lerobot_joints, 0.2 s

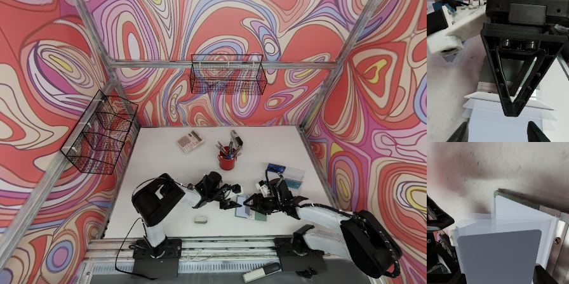R joints 26 67 15 -2 -37 48, 169 -106 45, 15 75 -64, -11 -63 -77, 55. L joints -47 102 35 32 41 24, 188 -58 68, -5 -90 -44, -100 4 2, 50. Camera -124 74 888, 63 -1 -77, -2 -100 1
{"right_j1.pos": 25.8, "right_j2.pos": 67.4, "right_j3.pos": 15.4, "right_j4.pos": -2.1, "right_j5.pos": -37.2, "right_j6.pos": 48.2, "right_grip.pos": 61, "left_j1.pos": -47.0, "left_j2.pos": 101.8, "left_j3.pos": 35.4, "left_j4.pos": 31.7, "left_j5.pos": 40.6, "left_j6.pos": 23.8, "left_grip.pos": 55}

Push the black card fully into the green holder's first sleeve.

{"right_j1.pos": 25.8, "right_j2.pos": 67.4, "right_j3.pos": 15.4, "right_j4.pos": -2.1, "right_j5.pos": -37.2, "right_j6.pos": 48.2, "right_grip.pos": 58, "left_j1.pos": -49.2, "left_j2.pos": 102.6, "left_j3.pos": 37.2, "left_j4.pos": 30.7, "left_j5.pos": 41.0, "left_j6.pos": 23.6, "left_grip.pos": 55}
